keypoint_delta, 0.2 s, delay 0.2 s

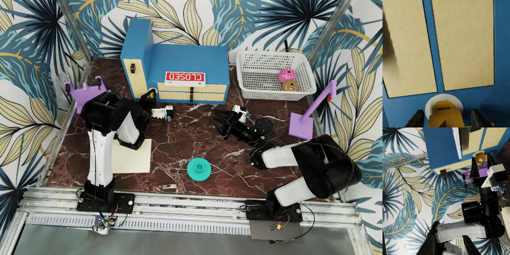R 95 660 455, -83 -5 56, -18 97 -18, 26. L -151 769 631, 22 4 97, -11 99 -2, 45. Camera 848, 2 86 52, 100 -2 0

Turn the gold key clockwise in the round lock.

L468496513581510464571500470
